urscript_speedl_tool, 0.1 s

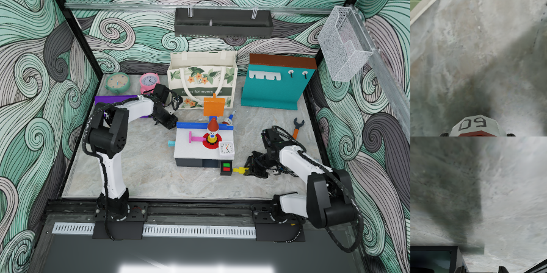R 184 881 358, -49 87 3, -4 1 -100, 27. L -149 891 606, 26 93 27, 75 -2 -66, 45. Camera 931, 1 86 51, 100 -1 0

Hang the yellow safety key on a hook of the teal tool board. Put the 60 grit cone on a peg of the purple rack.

speedl(in_tool([0.065, -0.075, -0.100, 0.42, 0.46, -0.76]), a=5) # right
rq_move(255) # right
speedl(in_tool([0.021, 0.030, -0.106, -0.33, 0.40, 0.44]), a=5) # left
rq_move(255) # left
